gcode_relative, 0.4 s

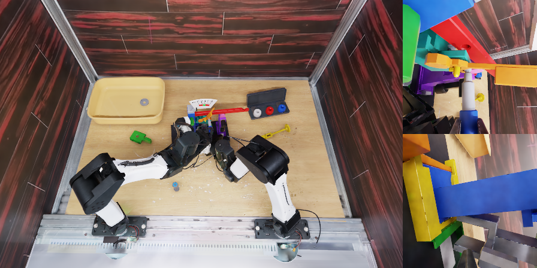R 388 -13 54, 86 47 -21, 31 -14 94, 0. L 335 -30 165, 79 -51 -33, 6 -48 88, 15. Camera -137 -15 981, 49 2 -87, 2 -100 -1

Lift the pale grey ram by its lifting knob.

T2 G91 G1 X-1.1 Y2.3 Z0.7 A0.0 B0.0 C0.0 S0.0
